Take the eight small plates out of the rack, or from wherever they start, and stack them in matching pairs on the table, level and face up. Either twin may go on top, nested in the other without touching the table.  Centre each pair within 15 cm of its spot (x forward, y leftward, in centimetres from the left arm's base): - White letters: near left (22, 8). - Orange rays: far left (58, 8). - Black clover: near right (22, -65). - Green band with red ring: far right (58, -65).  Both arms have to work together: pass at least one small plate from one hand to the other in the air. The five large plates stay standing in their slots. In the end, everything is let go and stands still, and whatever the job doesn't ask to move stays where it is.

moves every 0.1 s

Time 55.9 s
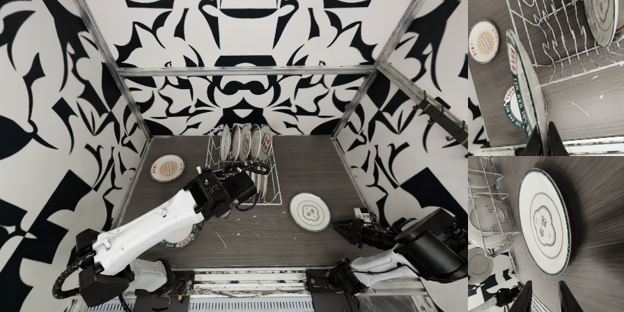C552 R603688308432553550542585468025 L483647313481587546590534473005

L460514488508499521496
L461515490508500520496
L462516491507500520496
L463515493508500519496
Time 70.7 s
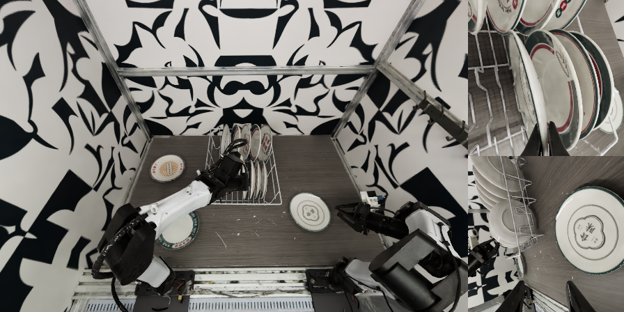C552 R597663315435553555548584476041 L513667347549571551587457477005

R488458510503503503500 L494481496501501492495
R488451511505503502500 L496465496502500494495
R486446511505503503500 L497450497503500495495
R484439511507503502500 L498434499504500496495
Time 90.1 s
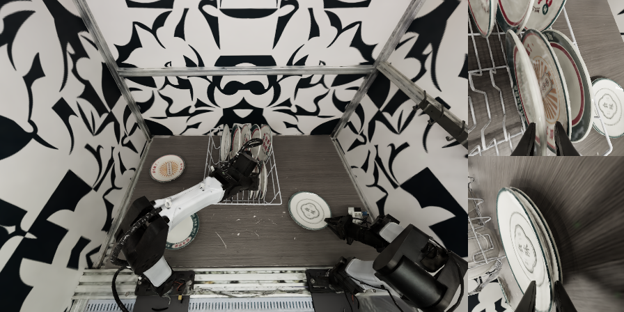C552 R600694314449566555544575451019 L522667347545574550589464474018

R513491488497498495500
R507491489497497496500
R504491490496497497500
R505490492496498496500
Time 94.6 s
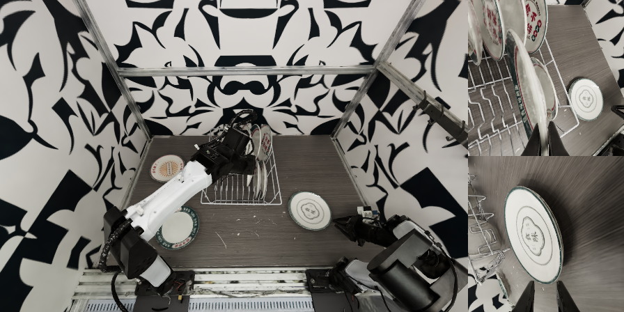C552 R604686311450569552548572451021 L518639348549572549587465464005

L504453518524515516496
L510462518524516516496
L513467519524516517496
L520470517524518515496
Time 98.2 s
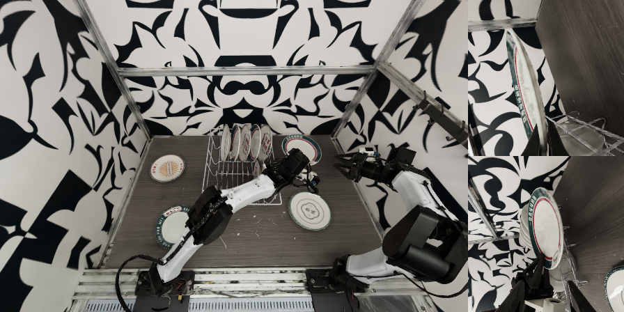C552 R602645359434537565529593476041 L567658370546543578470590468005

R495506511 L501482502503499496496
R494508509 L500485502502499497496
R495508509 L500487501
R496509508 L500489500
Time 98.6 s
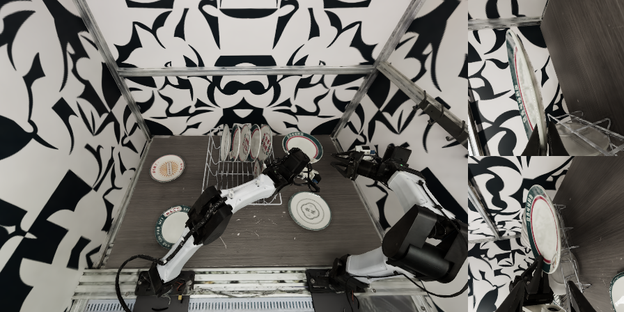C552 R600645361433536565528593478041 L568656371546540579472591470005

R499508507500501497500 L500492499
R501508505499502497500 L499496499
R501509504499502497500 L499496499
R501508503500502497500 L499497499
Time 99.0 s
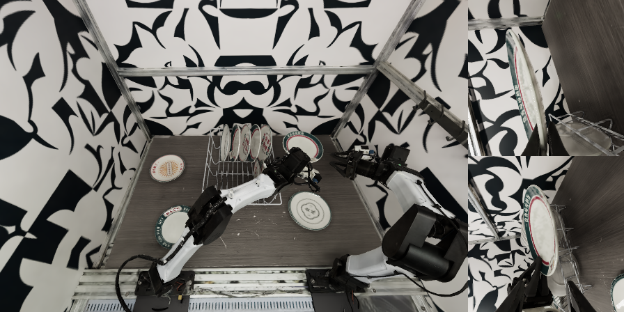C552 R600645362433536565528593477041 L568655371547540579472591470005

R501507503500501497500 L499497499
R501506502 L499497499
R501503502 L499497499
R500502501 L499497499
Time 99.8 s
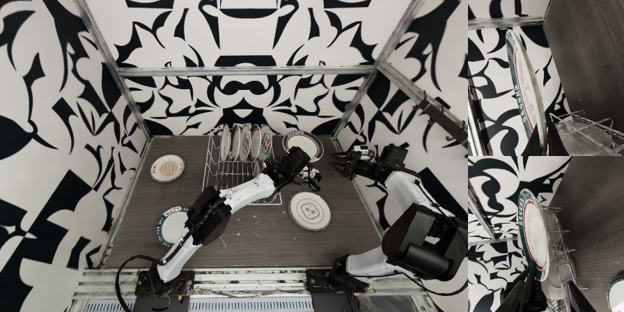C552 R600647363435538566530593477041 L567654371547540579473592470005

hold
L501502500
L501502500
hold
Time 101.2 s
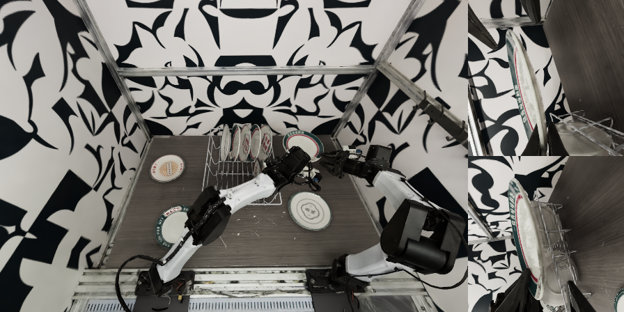C552 R592652367433538563529592476041 L568654370547540579473592470005

R496502512 L500503500
R496502510 L500502500
R496502509 L500502500
R497501509 L500502500
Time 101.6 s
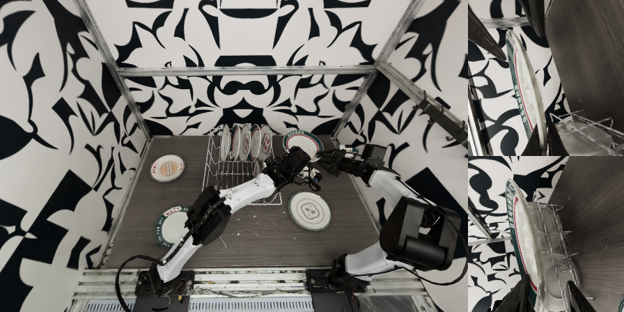C552 R590653369433538563529592476041 L568654370547540579473592470005

R496502510 L500502500
R498501509 L500502500
R499500506 L500502500
R501499504 L500502500
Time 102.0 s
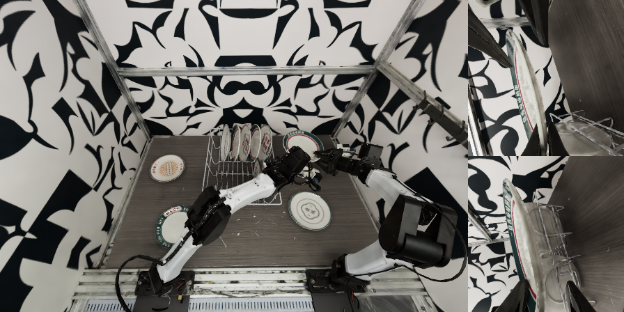C552 R589654371433538564529592475041 L568654370547540579473592470005

R502498503 L500502500
R502498503 L500502500
R502498503 L500502500
R501498502 L500502500
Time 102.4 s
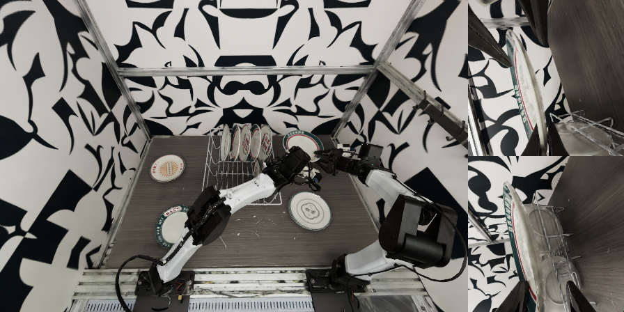C552 R589654371433538564529592475041 L568654370547540579473592470005

R501498502 L500502500
R500498501 L500502500
hold
hold
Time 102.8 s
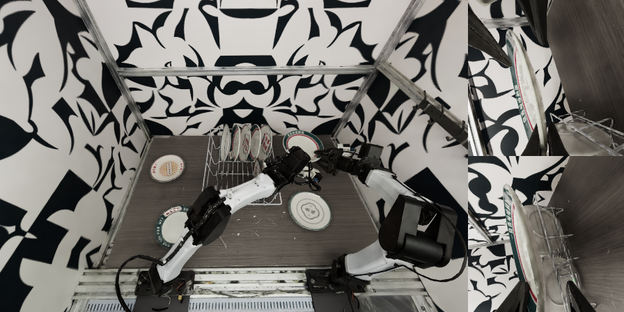C552 R589654372434538565529592475041 L568654370547540579473592470005

hold
L500502500
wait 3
R500499500501500500460
R500499500501500500460
R500499500501500500480
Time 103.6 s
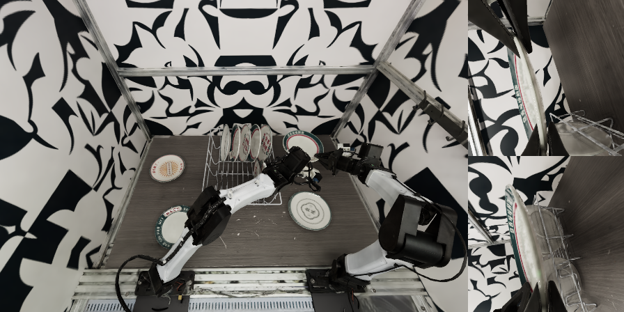C552 R589653372434538565529593475005 L567654370547540579473592470005

R500500500500500500495
R500500500500500500495
R500500500500500500495
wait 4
L500501500500501500522
L500501500500501500522
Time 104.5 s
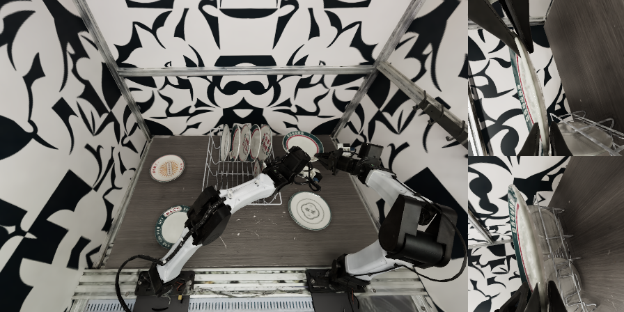C552 R589654372434538565529592475005 L568653371547538580474592471017

L500502500500501500516
R499497500 L498507499498500503500
R499497500 L497507499498500503500
R499497500 L497507499498500503500
R499497500 L492503489498500503500
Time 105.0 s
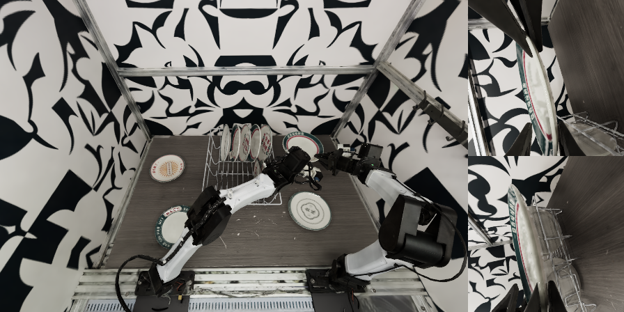C552 R590654372435539565529592474005 L568653371548537580475593472025

R499497500 L486498480498500503500
R499497500 L482492473
R499498500 L484481471
R501508505500500500495 L490482481
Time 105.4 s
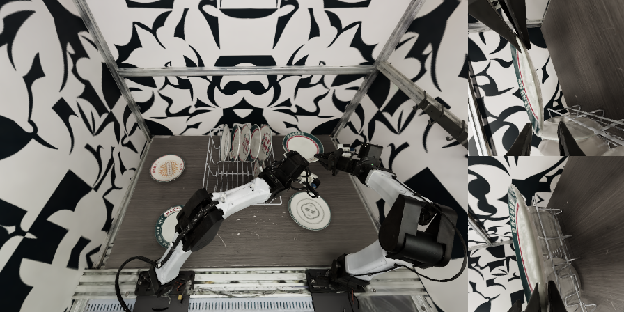C552 R590654372435539565529592474005 L563651363548540578472591471025

R504519510499501499495 L495489492
R506530515497502498495 L497499500
R508535518496504498495 L497507501
R510536520497504496495 L494508500496496498500
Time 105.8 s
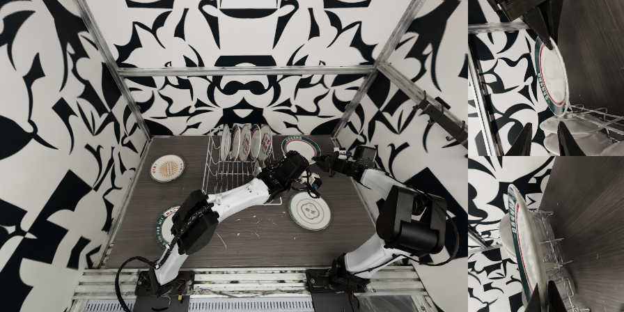C552 R591664375435542563528591469005 L563648361548538579474592472025

R511534521498505495495 L492508498494495496500
R510534522498505494495 L487506495490492492500
R508532523499504494495 L482501493487489488500
R506530524499504493495 L477497491484486485500
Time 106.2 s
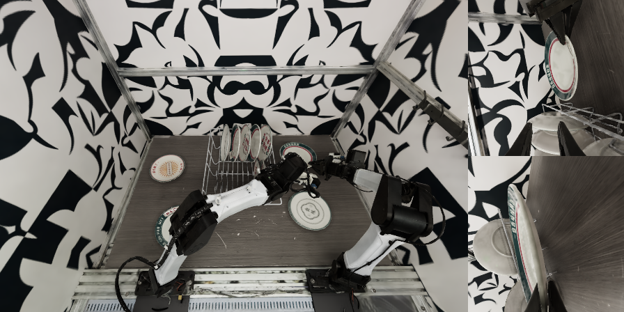C552 R592678379438548561529587461005 L560651360546542578483591462025

R505529525500504493495 L476496490483485483500
R505529523501505493495 L475500489482485483500
R505530521501505494495 L475505489481485483500
R506531517501504495495 L475508489480484484500
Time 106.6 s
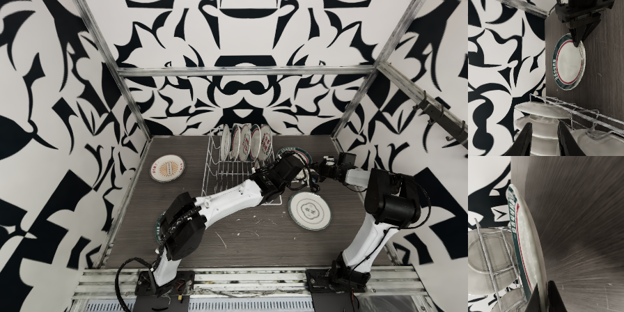C552 R591690383441553561532585458005 L554648356543546578505585448025

R507530514502504496495 L475508488480484484500
R507524512503503497495 L475507487480484484492
R506519510504503497495 L475507487480484484492
R505512507503503497495 L475506488481485483500
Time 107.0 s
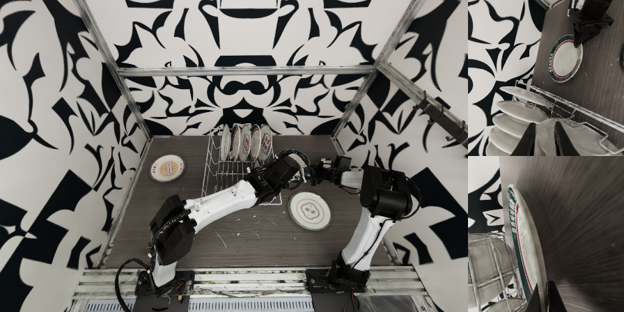C552 R592697385442552562534585460005 L547648352540551576527573437018

R504510503500503498495 L475508488480485483500
R503509501499503498522 L474509488480484484500
R503508500498503499522 L476508488480484484500
R508508493498503499516 L476508487480485484500
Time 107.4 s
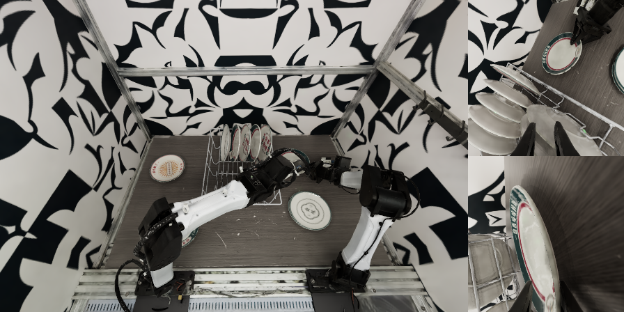C552 R592697386442551564534586462025 L542648349538556574546558433018

R513509486496503499500 L476509486480485484500
R515502481496502499500 L476509487480485484500
R518492481497502499500 L477509486480484484500
R516477482 L477509486479484485500
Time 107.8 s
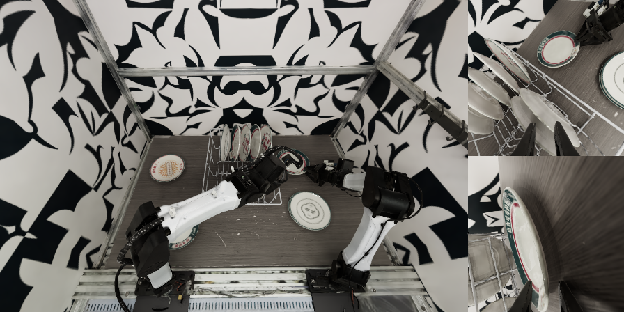C552 R596697383443552564534585460025 L535648345539561569566533433018

R512465483 L477509486479484485500
R506471487 L477509486479485485500
R503484490 L477510485479485485500
R502497492496500500500 L478510484479485485500
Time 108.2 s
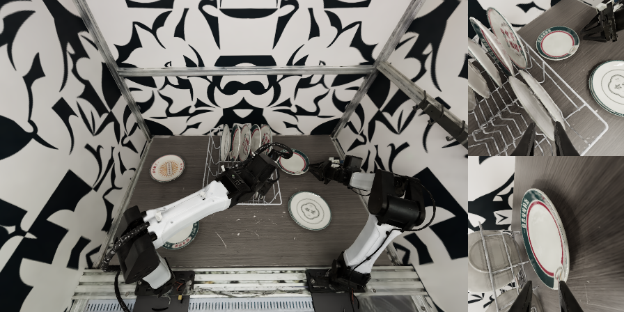C552 R597689381443551564534586462025 L529648342540566564580510440018

R503502493496501500500 L480509484479485485500
R504500495497501499500 L481510485479485485500
R504499496 L481510486479485486500
R504499497 L483513487479485486500
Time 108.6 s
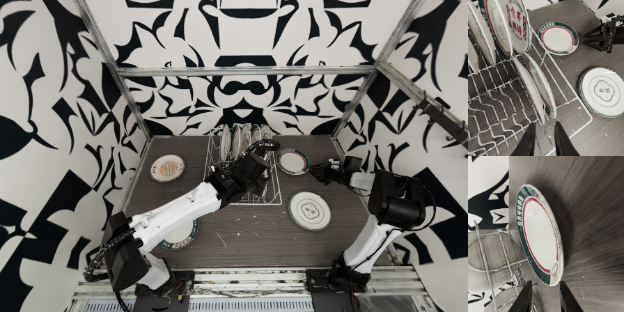C552 R597690379443553562534585459025 L524648338542569558587486453018

R504497499 L485514489479485486500
R503496501 L492520494481486488500
R503496502 L497524499483488490500
R502498502 L500522500487492493500
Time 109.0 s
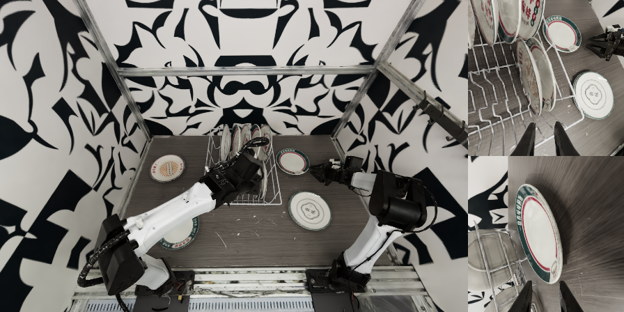C552 R598689379443554562534584458025 L521651337544572554590468469018

R502499502 L504521503491495496500
R501499502 L506520505494498499500
L507521507496499501500
L506523507496500503500
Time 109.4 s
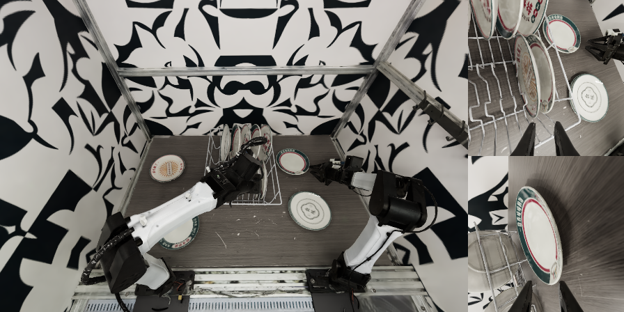C552 R598689379444554563534584458025 L522653337546572553589463473018

L505522507497500503500
L504521507497500503500
L504520508497500502500
L503519507497500503500
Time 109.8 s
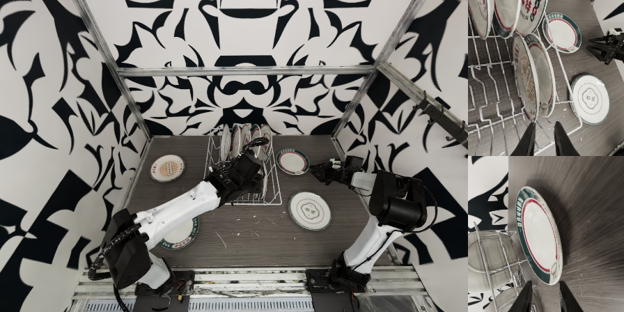C552 R598689379444554563535584458025 L524655339546572552589463473018

L502518505497500503500
L501516503497500503500
L501514502498500503500
L500514502498500503500
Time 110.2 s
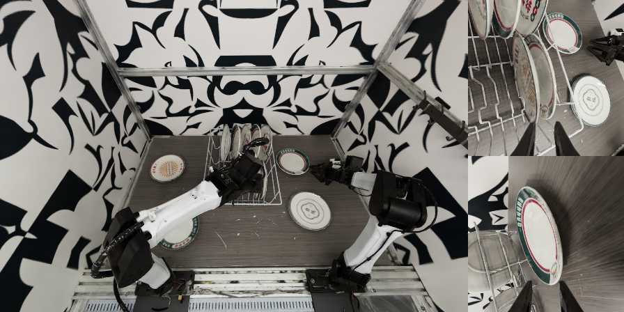C552 R598689379444554563535584458025 L524656340546572552589463474018

L500514502497500503500
L500514501497500503500
L499510500498500502500
L499504500
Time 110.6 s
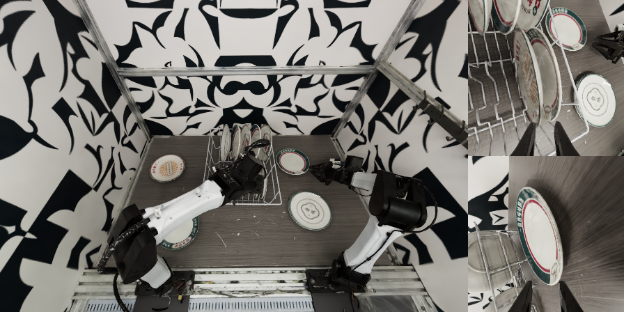C552 R598689379444554563535584459025 L525659340544574551590464474018

hold
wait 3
L500505505
L502509511500501501500
L505513515
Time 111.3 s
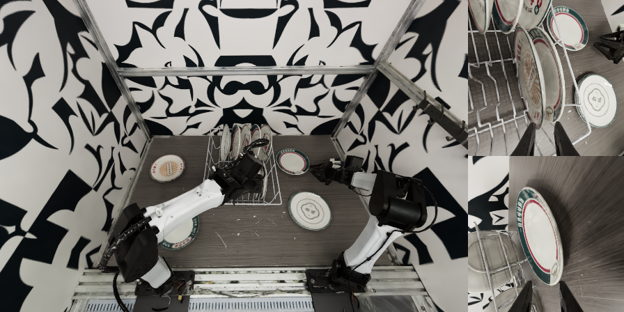C552 R598689379444554563535584459025 L524661342543575550590464476018

L508514515
L510505511
L511499510503502499500
L511496510504502498500
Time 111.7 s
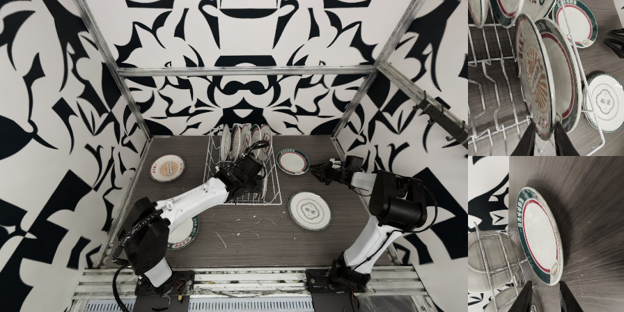C552 R598689379444554563535584459025 L525667344542577548591465476018

L511497511504502498500
L511496511504502498500
L511496511504502498500
L511496511504501498500
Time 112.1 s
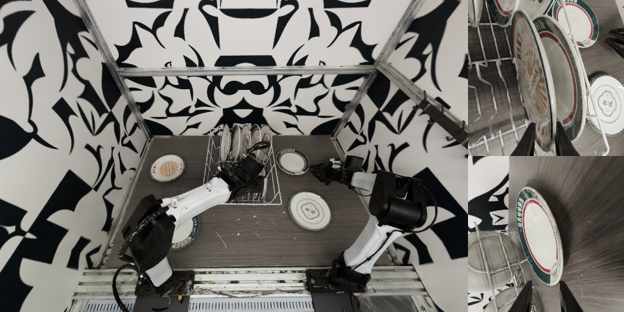C552 R598689379444554563535584459025 L526669345542577548591465476018

L510495511504501498500
L509493509504501498500
L508490508504501498500
L507489508504501498500
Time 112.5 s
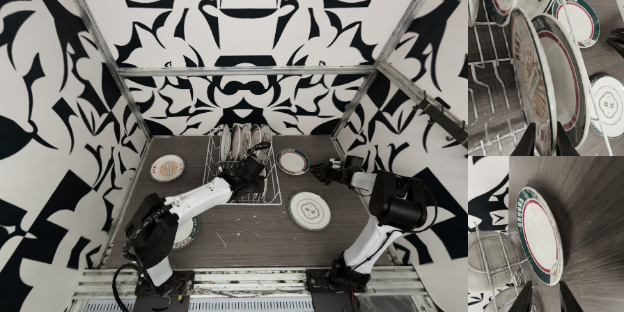C552 R598689379444554563535584459025 L527671345543577548590465476018

L507489507504501498500
L506489507503501499500
L505491506503501499500
L503495504
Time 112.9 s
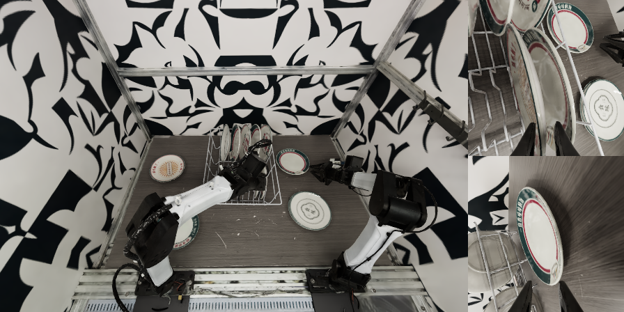C552 R598689379444554563535584459025 L529668347544575550590464474018

hold
hold
hold
hold
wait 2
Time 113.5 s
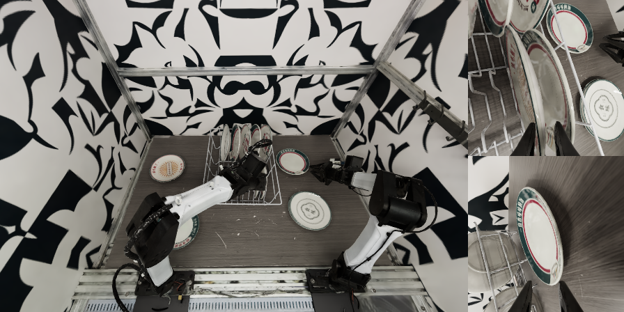C552 R598689379444554563535584459025 L529668347544575550590465473018

L499501500500500500482
L499500500500500500482
L500500500500500500495
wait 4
L494497499500500494496
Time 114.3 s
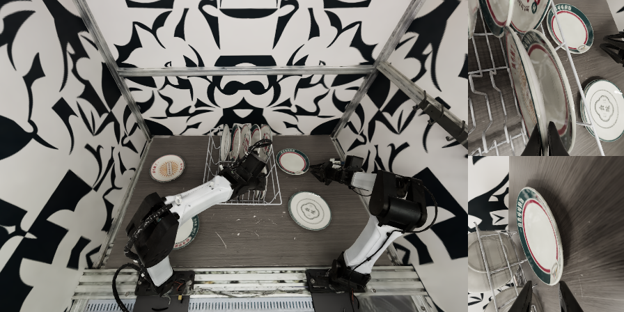C552 R598689379444554563535584459025 L529668348544575550590465473005

L488493499500500488496
L487487499500500486496
L489481499499500487496
L493465499500499491496
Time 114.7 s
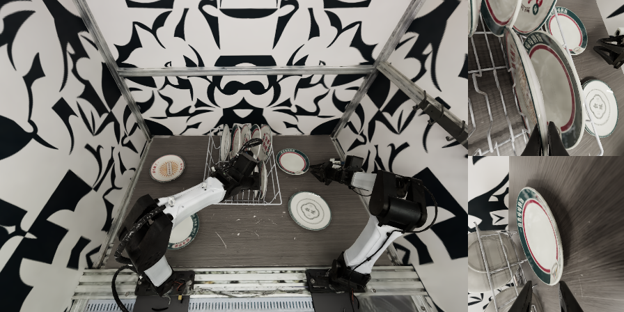C552 R598689379444554563535584459025 L526668348551571548586456473005

L495450498501499493496
L497434498502498494496
L497421500503498494496
L489419499507499499496
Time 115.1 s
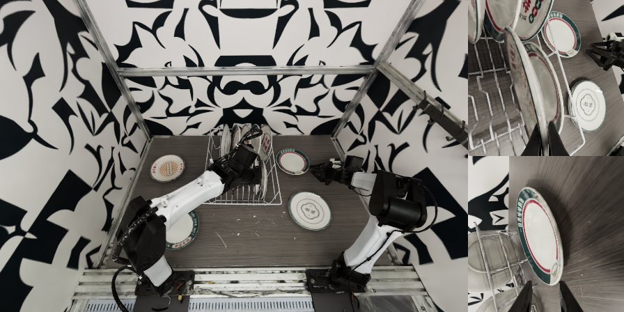C552 R598689379444554563535584459025 L526659348552572546586455474005

L480424495509501504496
L467439493511503512496
L457451494513504517496
L447464497514504521496
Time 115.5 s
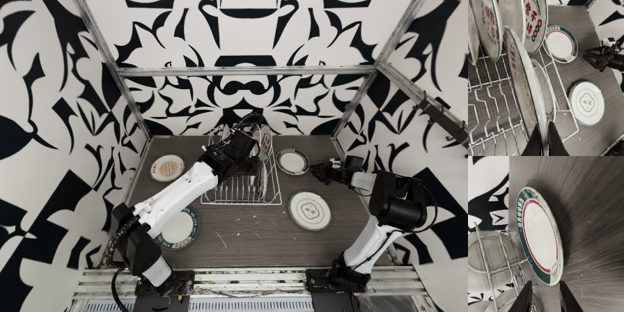C552 R598689379444554563535584459025 L521643348547573550588464470005

L445468499514504521496
L446470501515505521496
L448469503515506520496
L449471505515506519496
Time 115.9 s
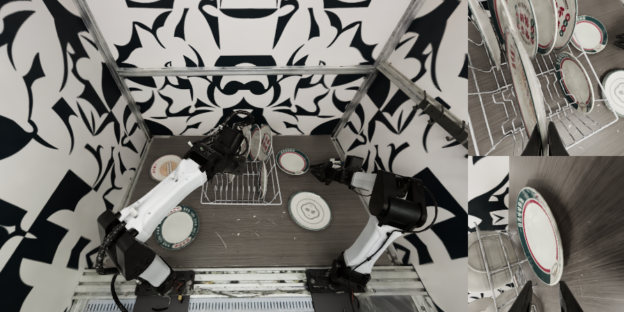C552 R598689379444554563535584459025 L503642349529579554593491463005

L449473506515506518496
L450478507515506518496
L450484507514506519496
L452492508512505519496
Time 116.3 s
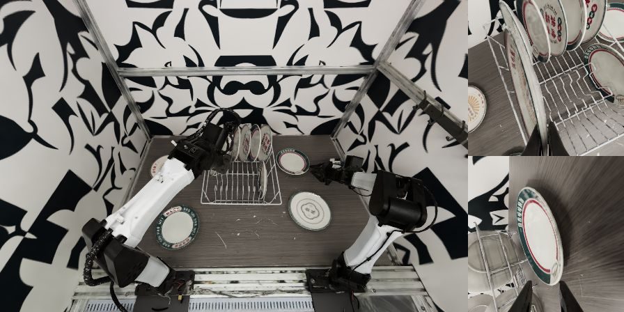C552 R598689379444554563535584459025 L487640352517579559590511459005

L454497510511505519496
L456499512510504518496
L457498514511504518496
L459497516512504517496
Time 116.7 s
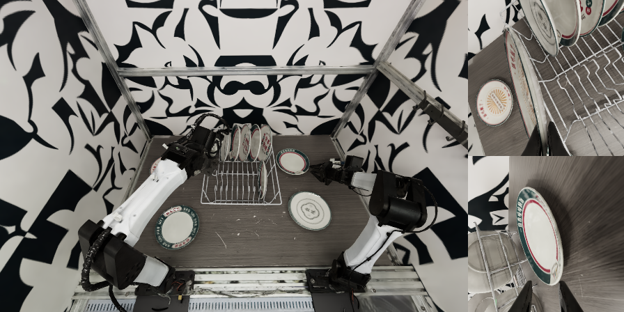C552 R598689379444554563535584459025 L473647355503581559584529455005

L461497517513505516496
L462498518513505515496
L463498519513504515496
L464498520513504515496
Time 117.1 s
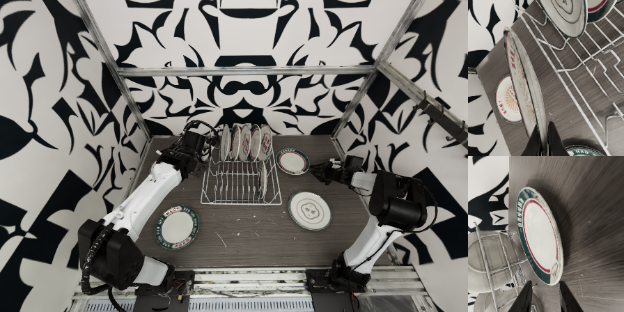C552 R598689379444554563535584459025 L460655359492580560576543452005

L464498520514504515496
L464498520514504515496
L464498520514504515496
L465497520514504516496
